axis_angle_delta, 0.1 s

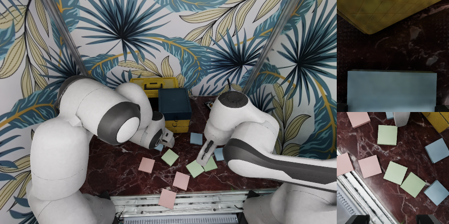R 196 -112 312, -1 -2 -100, 80 -60 0, 41. L 376 112 14, 0 0 -100, -41 -91 0, 74. Camera -67 64 872, 63 -2 -78, -1 -100 1

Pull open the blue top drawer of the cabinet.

right position: 3.3 2.0 -2.0; rotation: 0.29 -0.29 -0.91 3.5; gripper: 4.9
left position: -0.1 0.1 1.4; rotation: 0.15 0.09 -0.98 0.2; gripper: 7.0
